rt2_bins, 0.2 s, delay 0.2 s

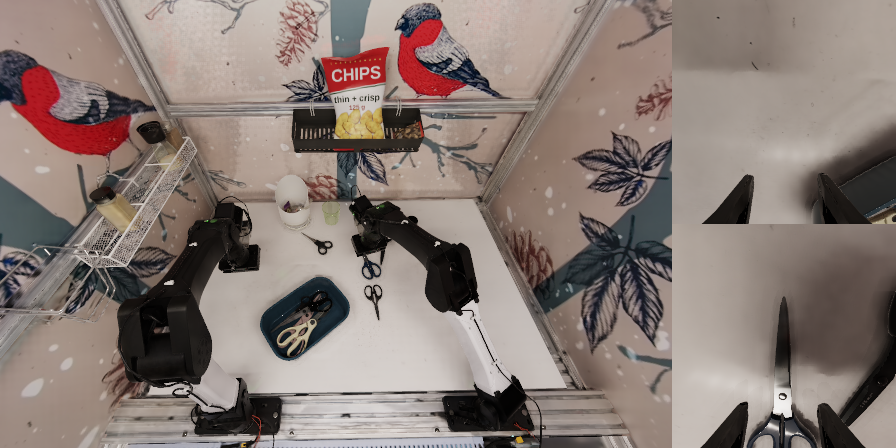R 458 -41 37, 18 6 -98, 29 -96 0, 46. L 351 324 123, 22 0 -98, 7 -100 2, 43. Camera -51 62 796, 64 0 -77, -1 -100 -1

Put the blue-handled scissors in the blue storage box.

0 127 127 122 128 128 128 117 128 128 128 128 128 128 125
